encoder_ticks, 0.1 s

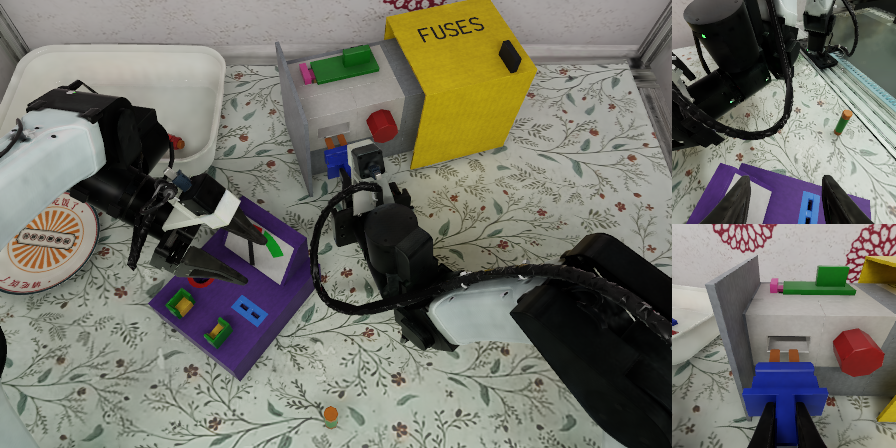R joints 41 116 49 54 23 5, 424 -20 112, 94 30 -17, 31 -95 0, 12. L joints -9 111 85 -85 62 113, 272 106 172, -32 -84 -43, -93 36 -1, 48. Camera 15 5 708, 49 -1 -87, -1 -100 0
2511,3363,2600,2663,2315,2108,12,1942,3311,3015,1080,2759,3338,48

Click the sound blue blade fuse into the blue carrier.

2504,3380,2611,2666,2319,2114,0,1942,3311,3015,1080,2759,3338,49
